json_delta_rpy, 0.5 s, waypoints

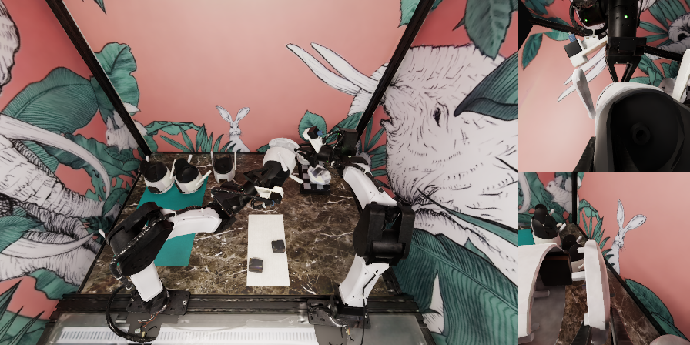R 508 -165 274, 49 83 -25, 87 -46 18, 16. L 387 -56 276, 72 -66 21, 0 -30 -95, 17. Camera -56 -34 795, 64 3 -77, 6 -100 1

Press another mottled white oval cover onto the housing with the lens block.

{"right": {"position": {"x": -9.5, "y": 11.8, "z": -2.1}, "rotation": {"roll": 0.5, "pitch": 0.3, "yaw": 2.9}, "grip": 0.00}, "left": {"position": {"x": 3.7, "y": 5.2, "z": 2.8}, "rotation": {"roll": -0.5, "pitch": -0.5, "yaw": 2.2}, "grip": 0.00}}
